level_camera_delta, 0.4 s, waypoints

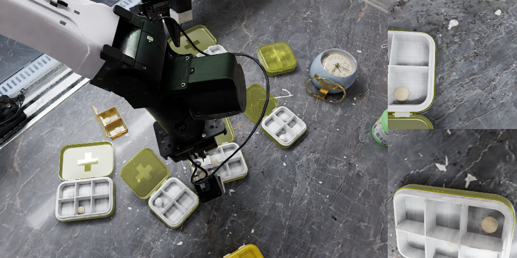R 19 510 222, 34 94 -3, -91 31 -29, 11. L -49 523 471, 28 74 -61, -84 -12 -53, 25. Camera 569, 0 89 46, 100 0 0

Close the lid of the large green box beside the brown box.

R491534501501500510489 L505534511515501492501
